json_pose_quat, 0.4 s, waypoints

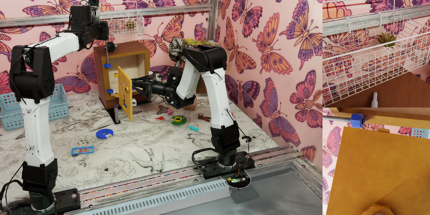R 397 -67 188, 47 87 12, 11 7 -99, 22. L 495 20 404, 86 -50 -10, -50 -87 0, 13. Camera -685 148 715, 82 -26 -51, -30 -95 0
{"right": {"position": [0.397, -0.067, 0.188], "rotation": [0.718, -0.649, 0.142, -0.208], "gripper": 0.022}, "left": {"position": [0.495, 0.020, 0.404], "rotation": [0.173, 0.717, -0.192, 0.647], "gripper": 0.013}}

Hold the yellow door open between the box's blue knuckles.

{"right": {"position": [0.392, -0.068, 0.212], "rotation": [0.733, -0.628, 0.110, -0.235], "gripper": 0.000}, "left": {"gripper": 0.006}}
